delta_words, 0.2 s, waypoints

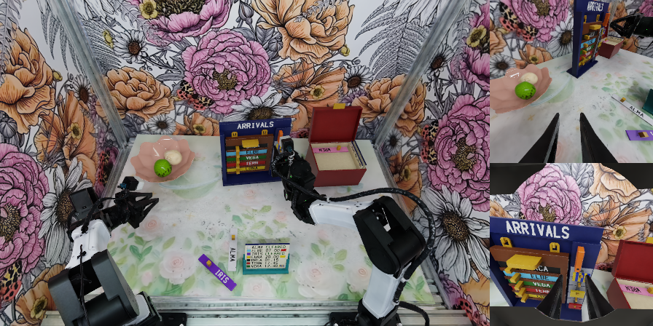R 133 654 622, -17 -1 99, 98 -11 17, 32. L -273 710 455, 62 35 71, 75 0 -66, 26. Camera 887, 1 76 65, 100 -2 0

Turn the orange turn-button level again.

R right 6 up 15 away 11 tipnear 1 cw 3 tipleft 6 close 1 L right 0 tipaway 0 open 1
